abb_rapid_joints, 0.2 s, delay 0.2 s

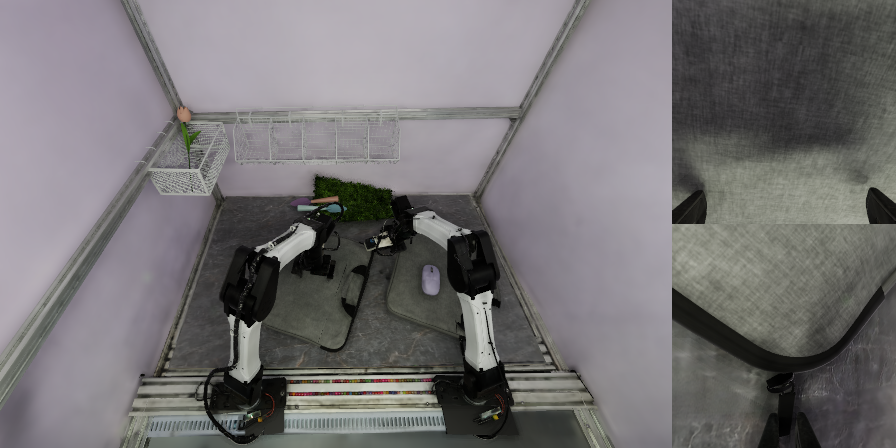R joints 18 131 102 -45 -18 -91, 465 -113 23, 16 37 -91, 92 29 27, 9. L joints -31 114 88 -64 0 -17, 332 134 55, -3 1 -100, -17 -99 0, 88. Camera -119 72 875, 64 -1 -77, -2 -100 0
T_ROB_R: MoveAbsJ [18.3,130.6,102.1,-45.3,-18.4,-91.4], vmax, fine, tool0;
T_ROB_R: g_MoveTo 8.6;
T_ROB_L: MoveAbsJ [-31.1,114.1,87.8,-64.0,-0.2,-17.2], vmax, fine, tool0;
T_ROB_L: g_MoveTo 88.1;

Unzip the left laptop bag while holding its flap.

T_ROB_R: MoveAbsJ [17.7,135.8,112.0,-52.4,-20.6,-102.0], vmax, fine, tool0;
T_ROB_R: g_MoveTo 0.0;
T_ROB_L: MoveAbsJ [-31.2,116.8,85.3,-62.9,-0.6,-17.2], vmax, fine, tool0;
T_ROB_L: g_MoveTo 87.9;
